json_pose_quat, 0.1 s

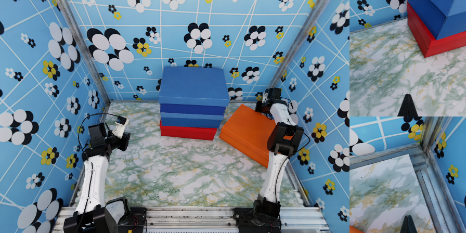R 605 -491 87, 59 -17 -79, -28 -96 0, 0. L 316 304 209, 73 -35 -59, -42 -91 1, 0. Camera -118 73 885, 63 0 -77, 1 -100 0
{"right": {"position": [0.605, -0.491, 0.087], "rotation": [0.047, 0.936, -0.132, 0.324], "gripper": 0.000}, "left": {"position": [0.316, 0.304, 0.209], "rotation": [0.103, 0.870, -0.187, 0.443], "gripper": 0.000}}

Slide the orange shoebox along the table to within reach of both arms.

{"right": {"position": [0.582, -0.458, 0.077], "rotation": [0.042, 0.946, -0.117, 0.300]}}
